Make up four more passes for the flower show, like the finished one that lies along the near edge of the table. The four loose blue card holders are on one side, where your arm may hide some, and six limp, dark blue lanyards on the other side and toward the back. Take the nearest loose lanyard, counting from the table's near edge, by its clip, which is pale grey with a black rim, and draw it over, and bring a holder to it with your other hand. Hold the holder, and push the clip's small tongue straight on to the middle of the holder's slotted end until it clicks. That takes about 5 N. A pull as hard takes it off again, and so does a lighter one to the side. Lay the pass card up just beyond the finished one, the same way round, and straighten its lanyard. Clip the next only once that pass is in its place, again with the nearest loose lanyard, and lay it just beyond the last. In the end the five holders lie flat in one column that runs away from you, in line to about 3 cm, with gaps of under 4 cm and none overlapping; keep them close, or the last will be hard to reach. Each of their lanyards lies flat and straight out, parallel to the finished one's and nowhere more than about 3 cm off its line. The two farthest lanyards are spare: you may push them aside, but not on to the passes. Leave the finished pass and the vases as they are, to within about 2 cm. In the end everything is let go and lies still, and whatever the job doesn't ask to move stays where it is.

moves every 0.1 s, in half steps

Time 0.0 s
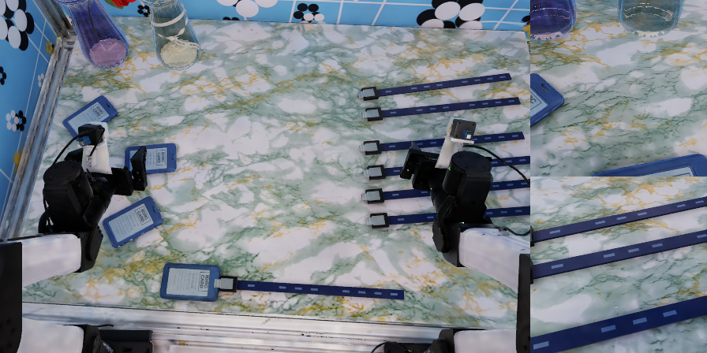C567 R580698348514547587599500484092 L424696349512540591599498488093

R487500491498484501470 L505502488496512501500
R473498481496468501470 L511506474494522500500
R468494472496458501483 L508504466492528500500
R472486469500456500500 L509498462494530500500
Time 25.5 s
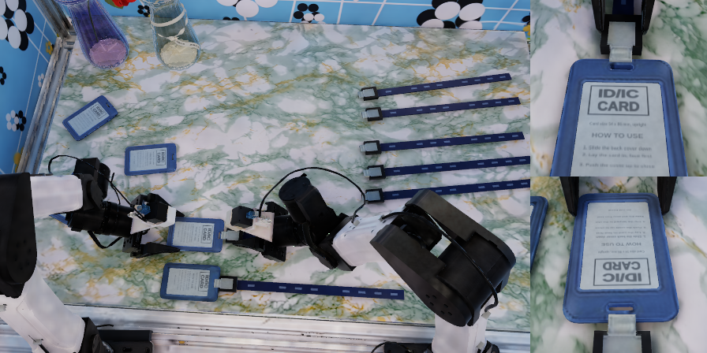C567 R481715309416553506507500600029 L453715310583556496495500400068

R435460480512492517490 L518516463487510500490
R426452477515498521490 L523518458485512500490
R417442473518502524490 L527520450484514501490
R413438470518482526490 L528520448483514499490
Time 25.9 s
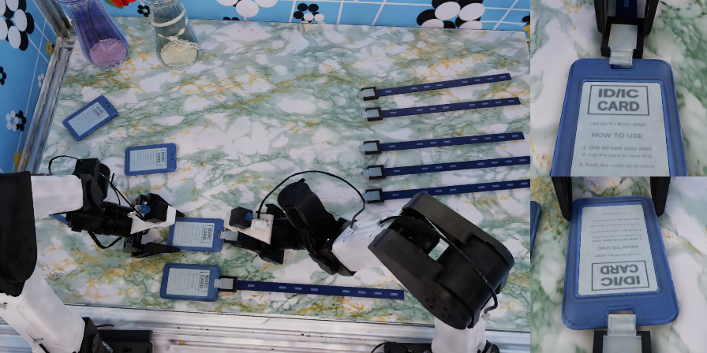C567 R480715309416553511513500599029 L453716310583555496495500400068

R411434469519460528490 L529520443481516499490
R500500500500500500490 L500500500500500500490
R500500500500500500490 L500500500
R506506500 L498498507
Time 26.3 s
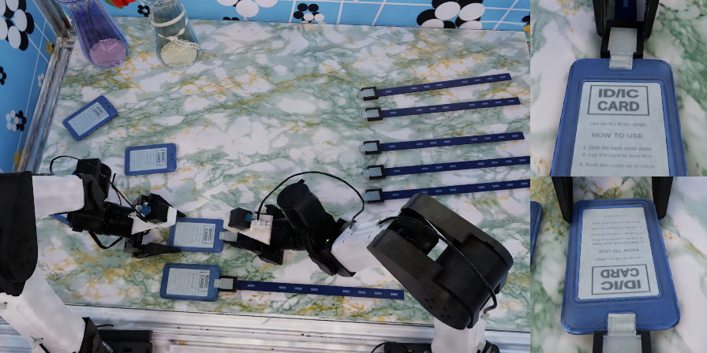C567 R480715308416553510512499599028 L453716310584555495494500400068

R504504499 L497498505
R504504499 L497498505
R503504497 L499498504
R503504497 L499498504
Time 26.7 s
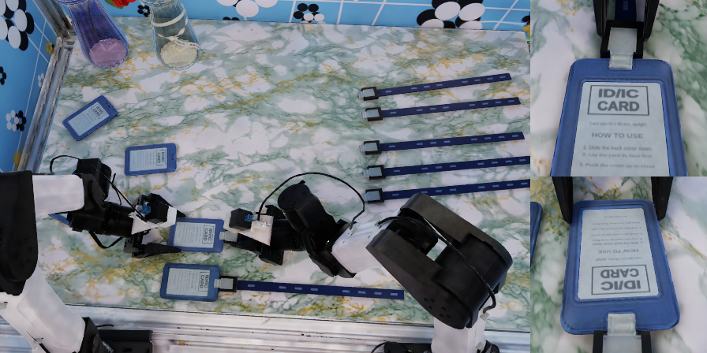C567 R480715308415552511512499599028 L453716310584555495494500400068

R501504498 L499498504
R501504498 L499498504
R501504498 L499500504
R503504497 L499500504
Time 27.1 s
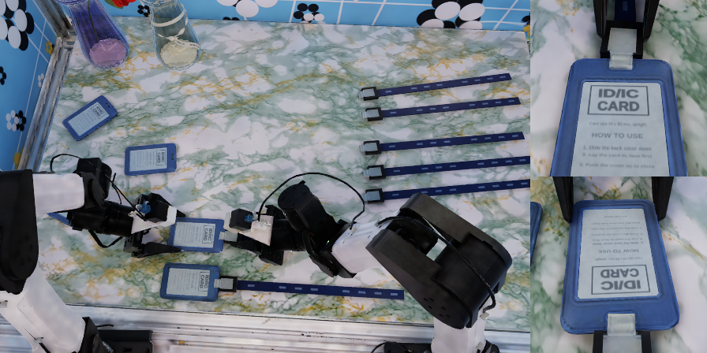C567 R480715308415552511512499599028 L453716310584554494494499400068

R503504497 L499500504
R504504499 L499500504502500499514
R501504498 L499500504502500501513
R501504498 L499500502502500501510
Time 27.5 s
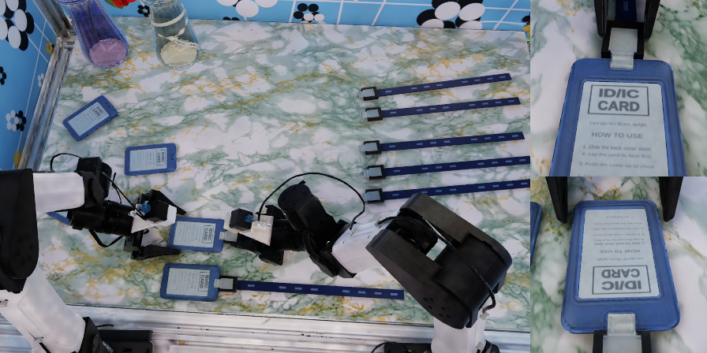C567 R480715308415552511512499599028 L453715311584554494494499400080

R501504498
R504504499
R502504499
R501504498
R501504498
R501504498
R502504499
R502504499
R502504499
R501504498
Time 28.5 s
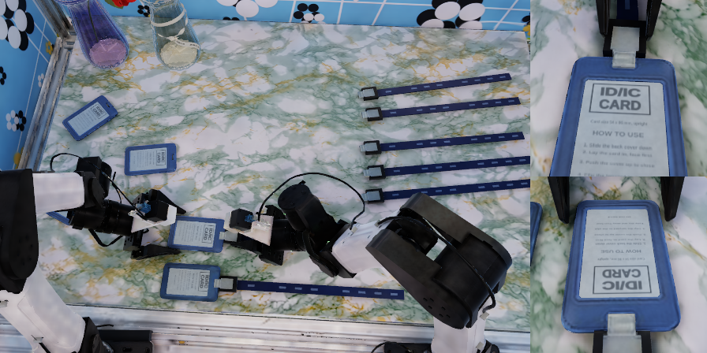C567 R480715308415552511512499599028 L453716311583555495494500400080

R501504498
R501504498
R502504499
R502504499
R502504499
R501504498
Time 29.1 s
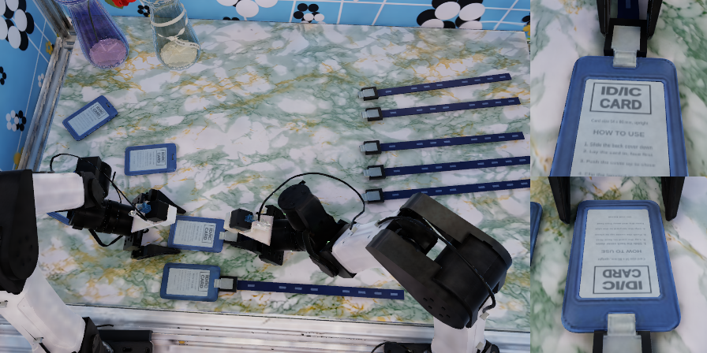C567 R480715308415552511512499599028 L453716311583555495494500400080

R501504498499500498516
R501504498499500498516
R501504498499500498513
R502504493
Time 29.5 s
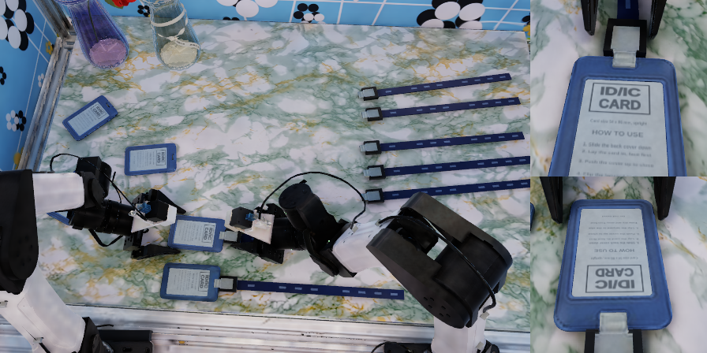C567 R480715310416552513513498599042 L453716311583555495494500400080

R500504494
R502504493
R499484498499498504500 L499486509504500499500
R499466504502498508500 L494474523510500497500
R506442505507498515500 L485458527515498495500
R509416503510496520500 L478442532520496492500
R530388501513496521500 L458430527521492494500
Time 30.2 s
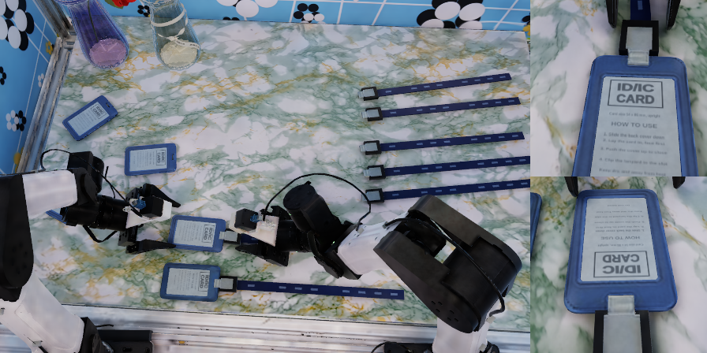C567 R484715308417554512514500599042 L450712314583556500496505400080

R541358504518496524500 L445424519519490494500
R564366505515488523500 L428432511513486494500
R585396504509480516500 L420442505509486495500
R601436509503478510500 L443440511498492494500
